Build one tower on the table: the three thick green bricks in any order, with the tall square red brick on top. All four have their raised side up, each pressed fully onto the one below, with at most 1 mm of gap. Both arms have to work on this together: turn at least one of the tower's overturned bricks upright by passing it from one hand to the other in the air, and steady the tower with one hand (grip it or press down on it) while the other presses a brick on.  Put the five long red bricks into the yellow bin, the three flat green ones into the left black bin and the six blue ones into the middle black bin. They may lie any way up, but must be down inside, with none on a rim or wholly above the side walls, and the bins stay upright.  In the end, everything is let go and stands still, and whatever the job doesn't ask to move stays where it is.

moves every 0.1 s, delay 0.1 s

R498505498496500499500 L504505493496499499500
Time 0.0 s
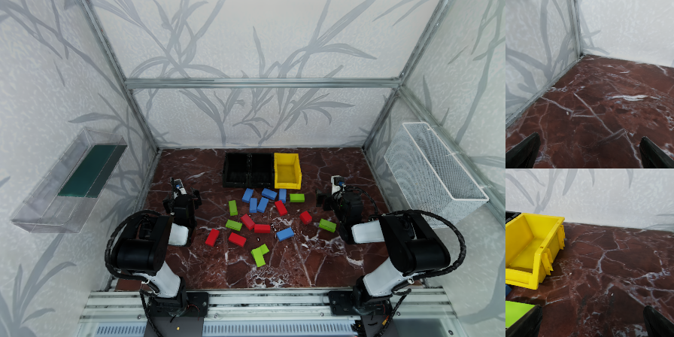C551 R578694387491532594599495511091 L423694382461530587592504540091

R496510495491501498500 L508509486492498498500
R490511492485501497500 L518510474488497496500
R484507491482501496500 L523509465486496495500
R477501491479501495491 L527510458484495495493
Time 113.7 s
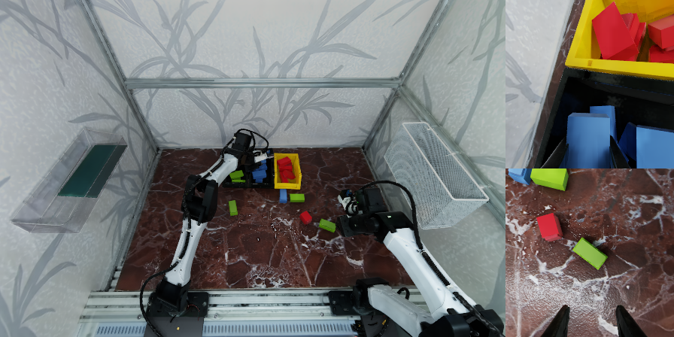C551 R581687343491590542597500523041 L508699431552571547521543412031

L500496500
L500497500
L500497500
L500497500
L500497500
L499497500500500500514
L499497499500500500510
L497488497499499500509
L495479495498498500500
L496465484493489497500
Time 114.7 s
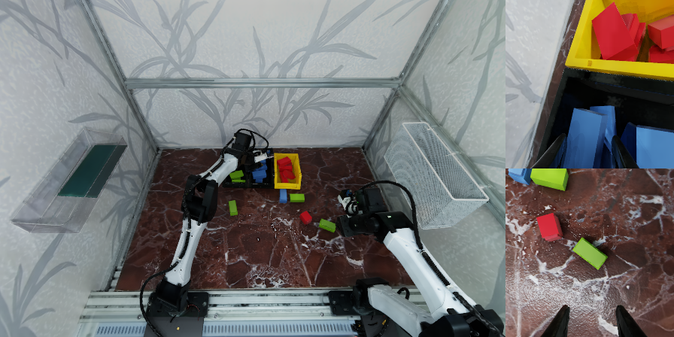C551 R581687343491590542597500523041 L508698430552572547521542412041

L499452474489481493500
L508463458482466488500
L520484445476456485500
L527512437471449484500
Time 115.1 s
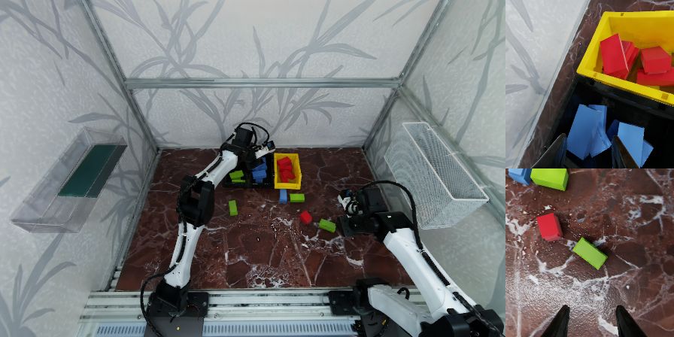C551 R581687343491590542597500523041 L511686420549572549543528414041

L527527438470445484500
L520530442471441484500
L516523445474438484500
L514513451480441485500
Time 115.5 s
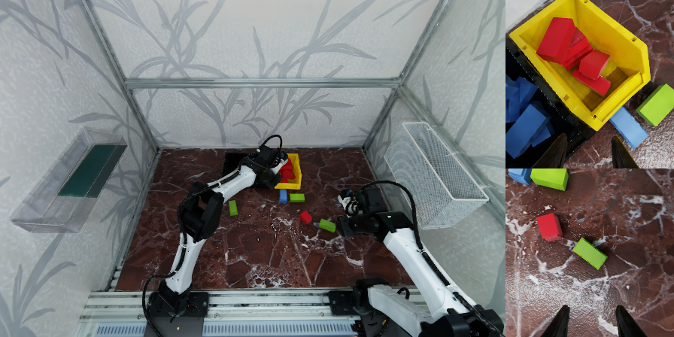C551 R581687343491590542597500523041 L526697396538582543578496438041

L513509454484445487500
L504514470489459492500
L497520483493471496500
L488521495497482501500
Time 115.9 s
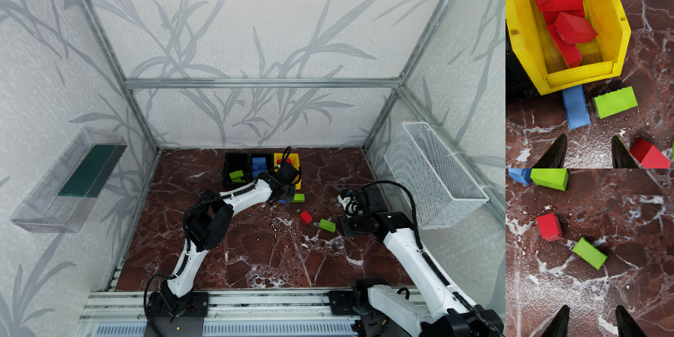C551 R581687343491590542597500523041 L536699382533584544593478472041

L482520504499487504500
L485515505500491504500
L486514504500494504500
L486515503500495505500
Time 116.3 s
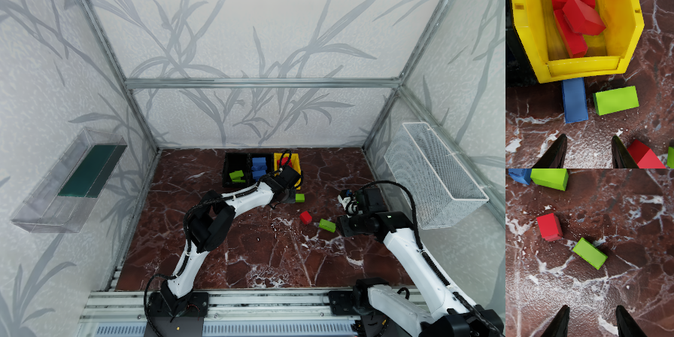C551 R581687343491590542597500523041 L535700382531584545595476479041

L486515503500495506500
L486514503500495506500
L486514503500495506500
L487514502499496505500
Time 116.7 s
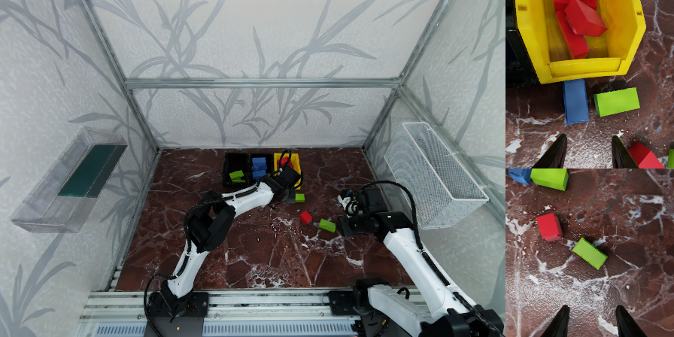C551 R581687343491590542597500523041 L534701382529584546595477480041

L489513501499497504500
L493510501499498503500
L496506500
hold
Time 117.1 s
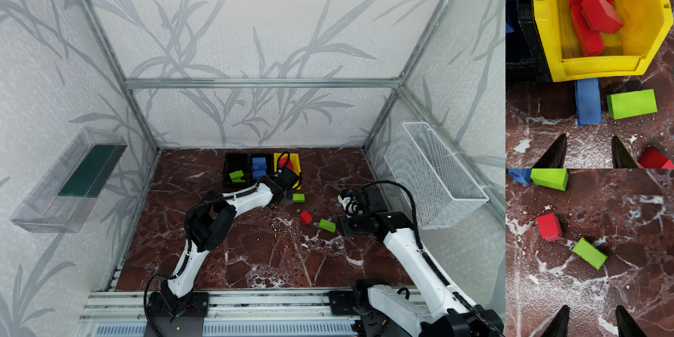C551 R581687343491590542597500523041 L531704383525585547597481483041

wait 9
L504504504
L506510509
L510520516
L512526522501500498500
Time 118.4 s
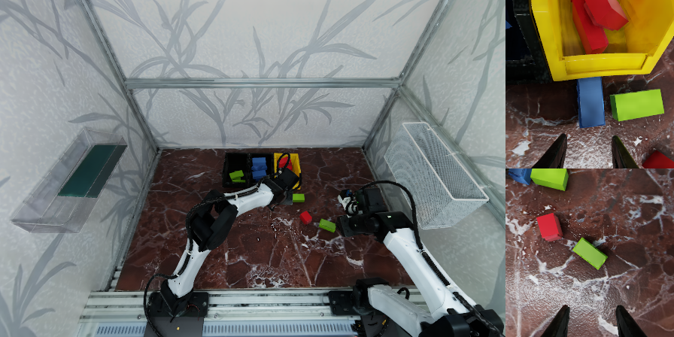C551 R581687343491590542597500523041 L532709384523586545597483484041

L512521521502500497500
L511514518503501497500
L511506514503502497500
L509510510502502498500
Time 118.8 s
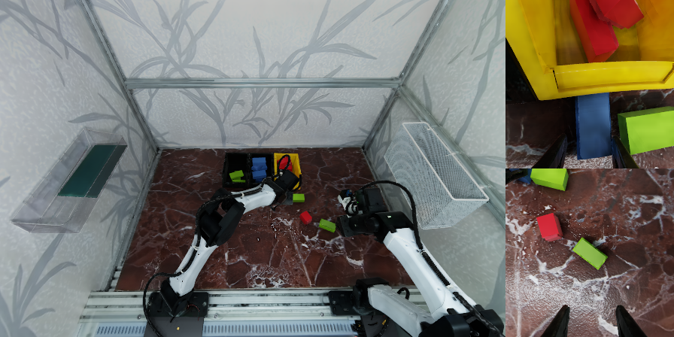C551 R581687343491590542597500523041 L533715388523585546597482485041

L506512507
L506509507502502498500
L505511506
L504515504
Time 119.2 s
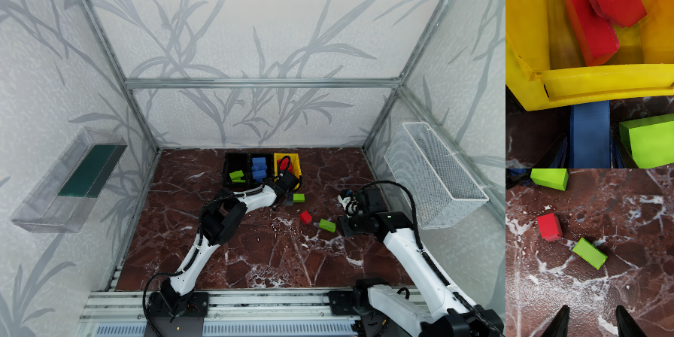C551 R581687343491590542597500523041 L534716389524585548597481484041

L502516501499501500478
L499517499498501501478
L498506497497501501486
L498497497497501501487
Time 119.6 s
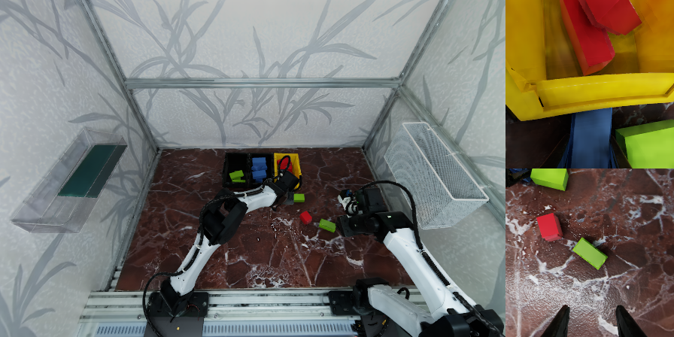C551 R581687343491590542597500523041 L535717390525584549597480484033

L497496490497501502468
L496495482497501502468
L494478480496502503468
L492461480495502504490
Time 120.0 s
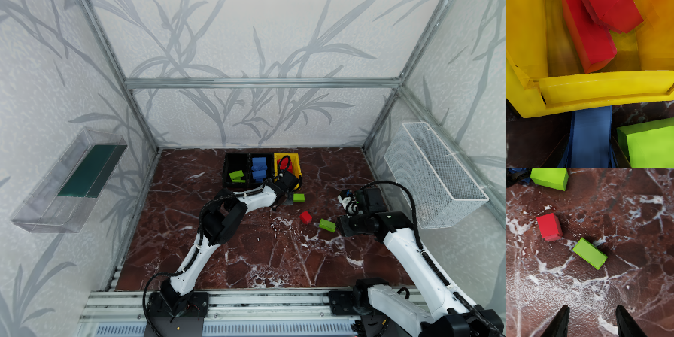C551 R581687343491590542597500523041 L533716389523585547597482484033

L495434490499508504490
L501407500504513502490
L496405521512530504490
L486417534518544508490
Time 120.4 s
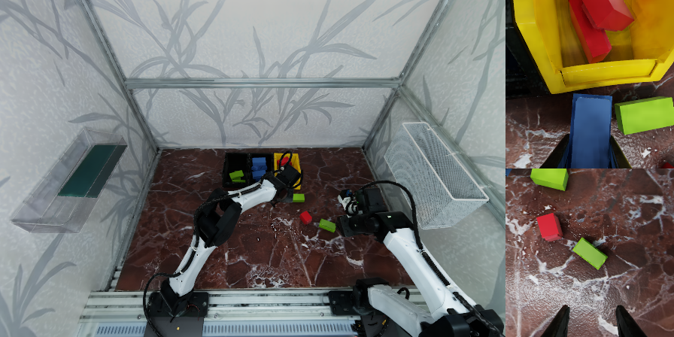C551 R581687343491590542597500523041 L533699388524586545596487475033

L470449543521552515490
L465472546523556519490
L470479544525559521490
L478477543528561519490
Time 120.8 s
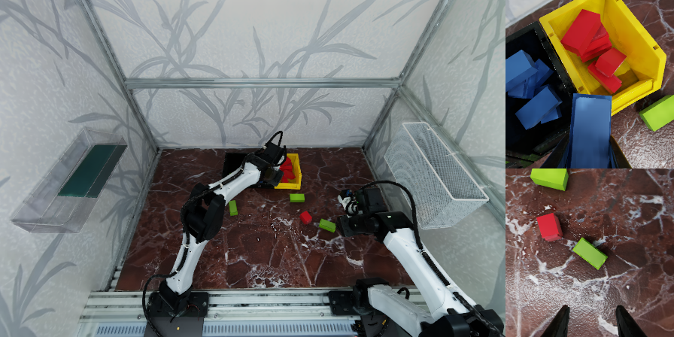C551 R581687343491590542597500523041 L516690405530583546571513431033

L484477546530559517490
L485482549531555516490
L490501541526544512490
L496516531521533509490
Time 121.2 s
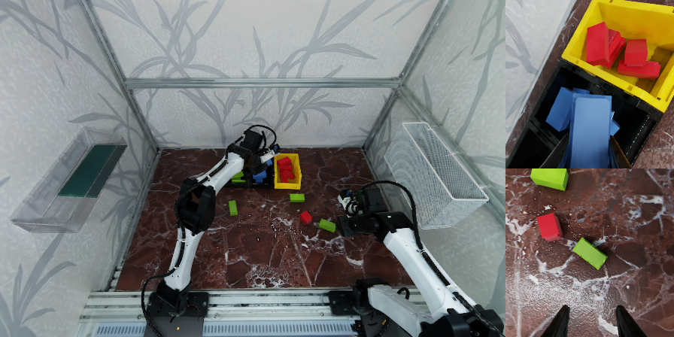C551 R581687343491590542597500523041 L505688420538578549531539414033

L505523516514522504490
L510527508508515500490
L512520503505510498490
L513510503504507497490
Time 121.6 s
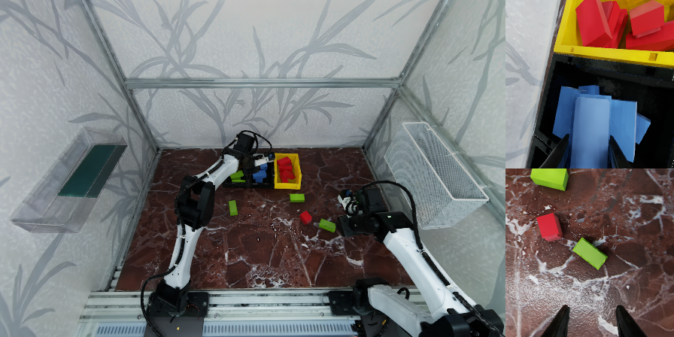C551 R581687343491590542597500523041 L504697421540578548519545412033

L511501503504505496490
L511497503504504496490
L511497502503504496490
L510497501502504496490
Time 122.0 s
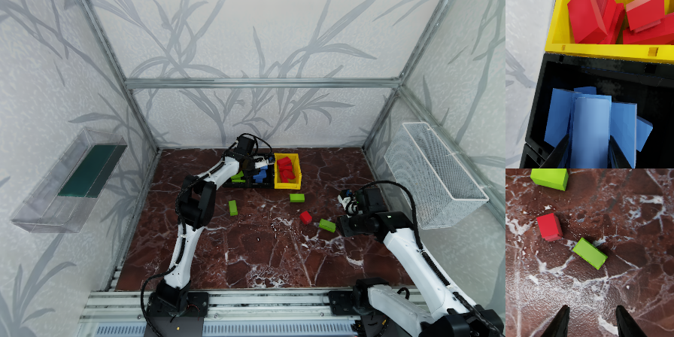C551 R581687343491590542597500523041 L505699422540577549518546413033

L510496501502504496490
L510496501502504496490
L509497501502504497490
L507498500501503498490
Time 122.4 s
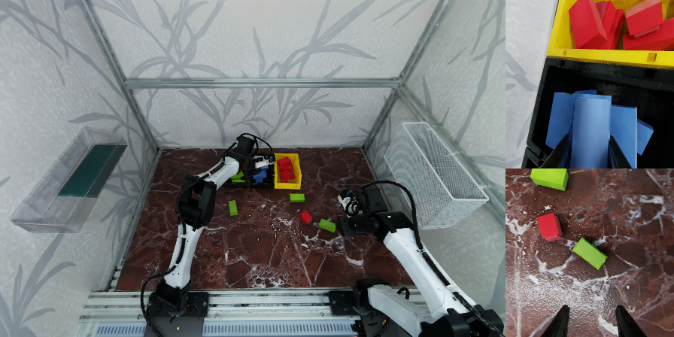C551 R581687343491590542597500523041 L506698422544575549517547413033

L504500500
hold
hold
hold
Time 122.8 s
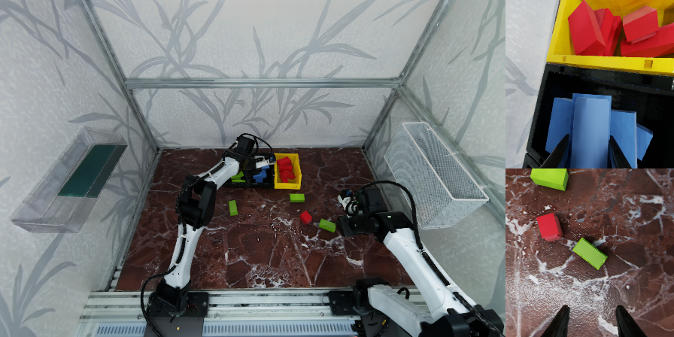C551 R581687343491590542597500523041 L507698422545575548516546413033

L500498501
L500498501
L500497501
L500498501
L500498501
L499498501
L499498501
hold
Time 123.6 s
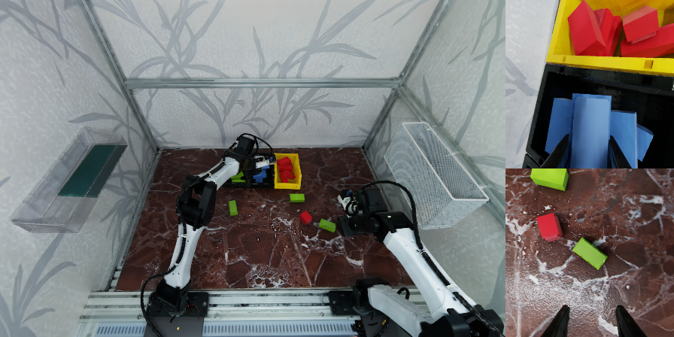C551 R581687343491590542597500523041 L507698422545575549516547413033

hold
hold
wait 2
R496501510502503501506 L499501498499500501514
R491502520503506501506 L499502498499499501510
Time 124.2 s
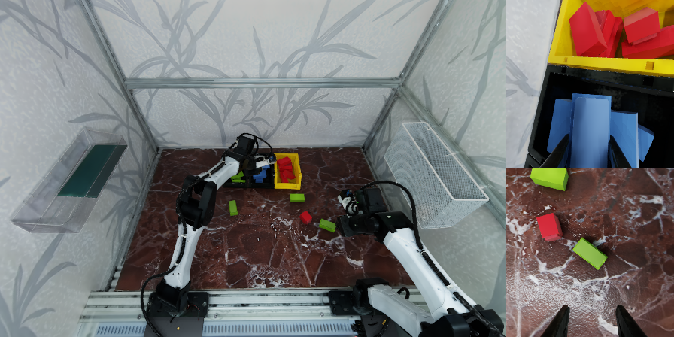C551 R580687343491590542597500522044 L507698422545575549516547413038

R478506536505509501513 L498493497498499501509
R469508549508512502510 L497483497
R461508561510515502518 L491465491497495499500
R457505570513517503513 L486452484496491498500
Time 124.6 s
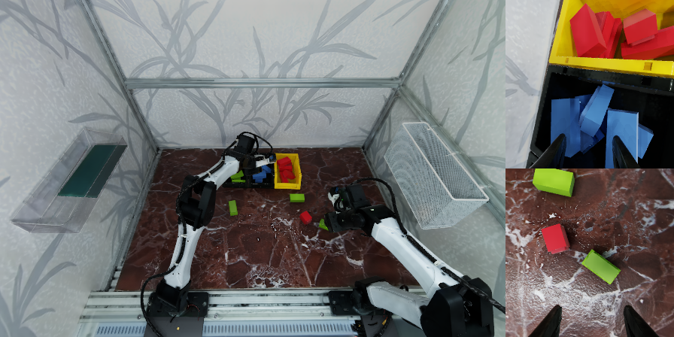C551 R569694354494591541598499518064 L507695421544576547517544412043

R454504575514517503518 L471458465492483495500
R453505575514517503512 L459461452491476493500
R458506567513515503516 L447475438488471492500
R462506560512514503510 L442486439487468492500
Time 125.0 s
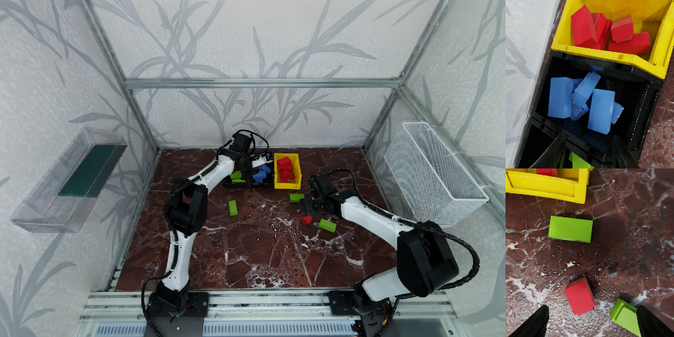C551 R555699371497588547600499508083 L498687406540580545531534411043

R476509541509510503506 L440493441487466492500
R487512527507507502500 L441495441488465493500
R497511513504505501500 L442495439489465493500
R500509508503504500500 L442496436489464493500
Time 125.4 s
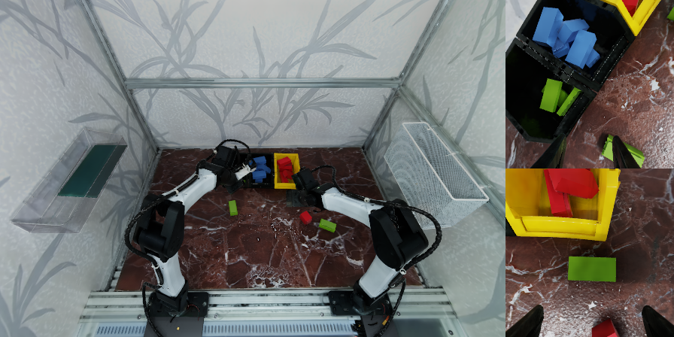C551 R549703380499586552600501502089 L481687386531585544559519421043

R501508504502503499500 L441498434489464494500
R502507503 L441502432488464495500
R502507501 L441504430488464495500
R502507500 L441507428488465496500
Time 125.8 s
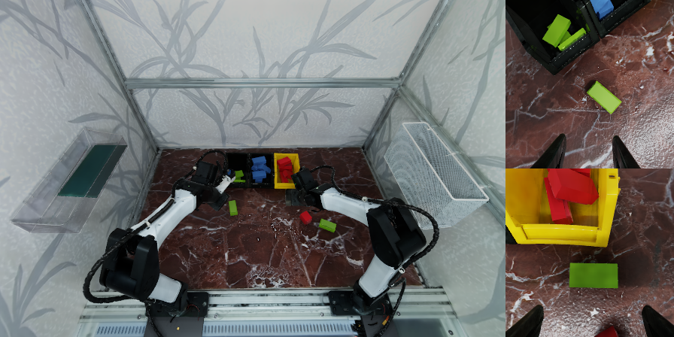C551 R549703381499585553600501501089 L462686363521587544584506447043

R502508500 L445507433489467496500
R502508500 L450508437490470497500
R502507500 L462509451492476498500
R502504500 L471510461493482499500
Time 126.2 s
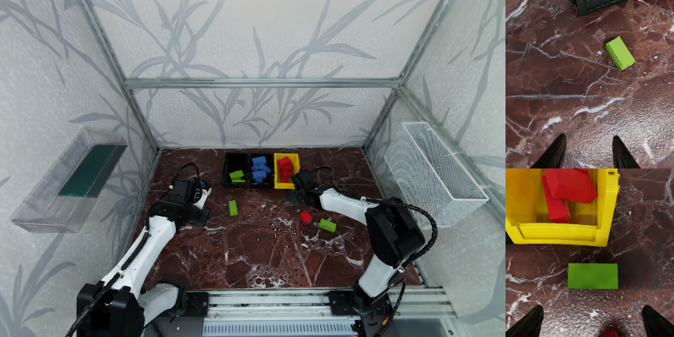C551 R549704381500585553600500500089 L449685348514589544595500470043

L481509474495488500500
L485509481496491501500
L490508487497494501500
L492507490498496502500
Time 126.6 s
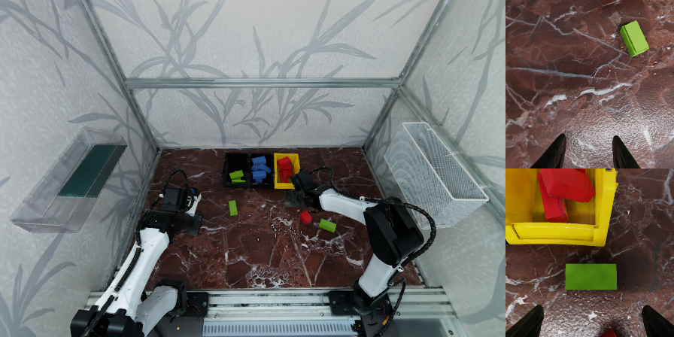C551 R549705382501585553600500499089 L446685343512590542597498477043

L493506492498496502500
L494506492498497502500
L494506492498497502500
L494506493498497502500
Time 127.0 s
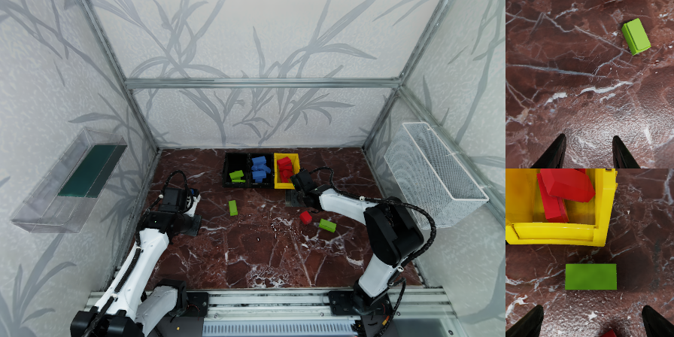C551 R549705382501585553600500499089 L445686342511590542598498478043

L495505494499497501500
L496503496
L497501498
hold
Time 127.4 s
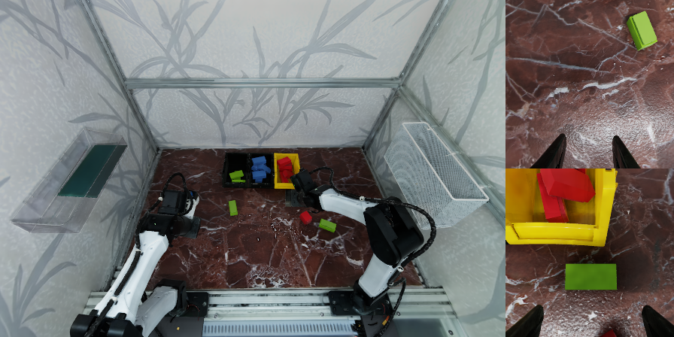C551 R549705382501585553600500499089 L444687341510591541598499480043

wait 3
R499505505
R497510511501499501500
R497520518
R496525524
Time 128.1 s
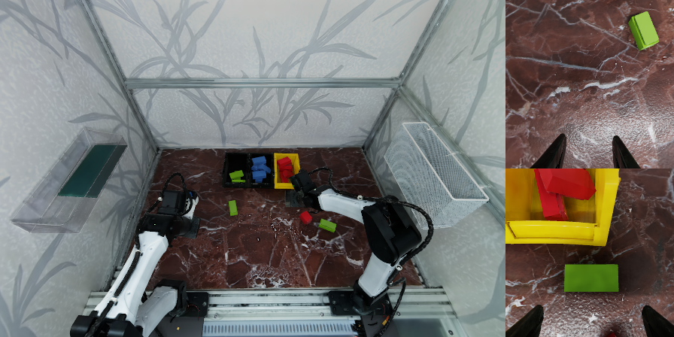C551 R549708382501585552600499499089 L444687341509591541598499481043

R497522523
R497514521503499502500
R496503518504499503500
R495498515504499503500
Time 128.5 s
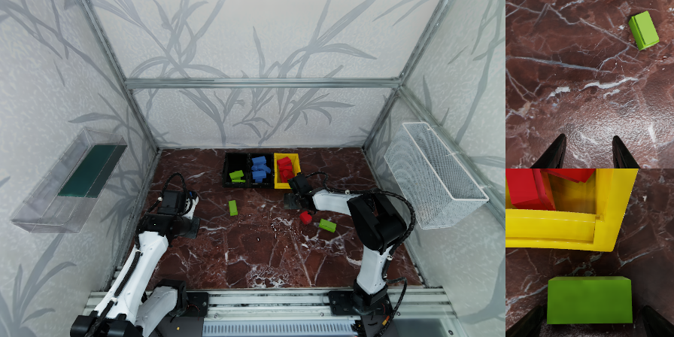C551 R550717386502586551600498499089 L444687341509591541598499481043

R496495513503499503500
R496495511502499502500
R497495510
R497495510
